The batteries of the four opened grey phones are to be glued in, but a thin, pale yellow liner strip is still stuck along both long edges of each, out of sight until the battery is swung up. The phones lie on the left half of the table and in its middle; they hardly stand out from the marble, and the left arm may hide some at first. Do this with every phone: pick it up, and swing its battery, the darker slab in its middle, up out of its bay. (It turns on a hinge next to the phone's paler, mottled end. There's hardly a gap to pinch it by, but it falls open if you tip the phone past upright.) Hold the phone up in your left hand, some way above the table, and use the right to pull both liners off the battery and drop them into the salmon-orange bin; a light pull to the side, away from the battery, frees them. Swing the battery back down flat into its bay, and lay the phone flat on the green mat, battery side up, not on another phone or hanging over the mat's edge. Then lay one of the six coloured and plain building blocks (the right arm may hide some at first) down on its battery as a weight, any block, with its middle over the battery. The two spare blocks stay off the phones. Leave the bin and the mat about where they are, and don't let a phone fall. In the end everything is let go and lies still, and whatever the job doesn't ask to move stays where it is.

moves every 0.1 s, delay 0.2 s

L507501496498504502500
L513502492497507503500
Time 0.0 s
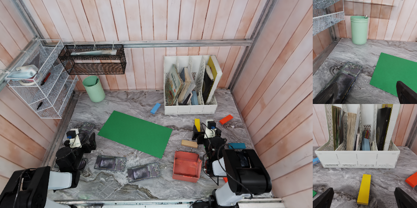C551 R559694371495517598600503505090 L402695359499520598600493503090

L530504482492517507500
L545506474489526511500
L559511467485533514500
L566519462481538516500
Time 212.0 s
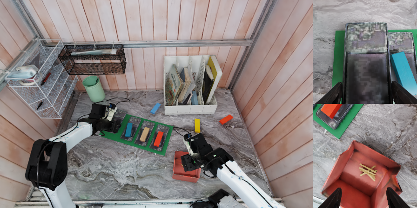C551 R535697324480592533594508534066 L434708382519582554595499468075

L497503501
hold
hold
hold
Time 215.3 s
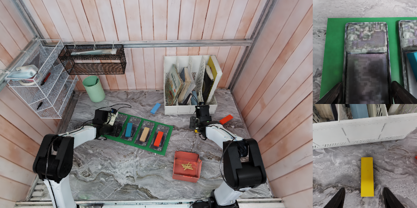C551 R555704382508578562599499488056 L432720383516583554595501470075

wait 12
R500506500 L500501499499500500514
R501512500 L500501499499500500509
R502522501 L500501499499500500507
R502527501
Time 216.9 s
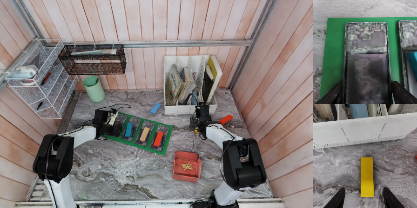C551 R555705383508578562599499488056 L432721383517583553595500470085

R502530499
R502523498
R502517499501498501500 L500499502
R502514499 L500499502
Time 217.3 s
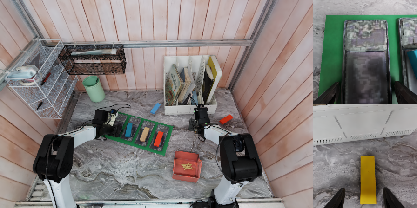C551 R555713383509579561599499487056 L432721382517583553595500470084

R502516498
R501517496 L500499502
R500516496
R499512496 L500499502
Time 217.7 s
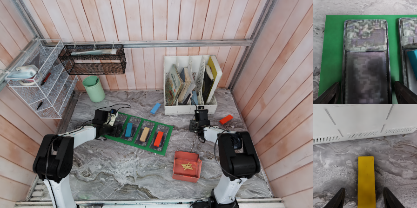C551 R556716384509578562599499487056 L432721382517583553595500470084

R500513495
R500514494
R500514494
R500511494
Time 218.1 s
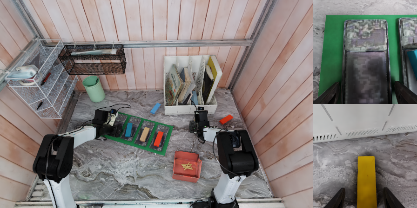C551 R556718385509577563599499488056 L432721382517583553595500470084

R500508494
R500507494
R500508493
R500508493
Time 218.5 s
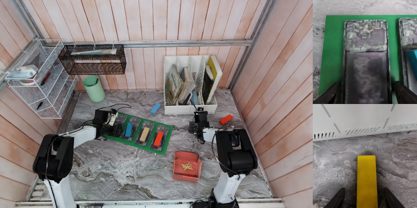C551 R556719385508577563599499488056 L432721382517583553595500470084

R500507494
R500503497
hold
hold
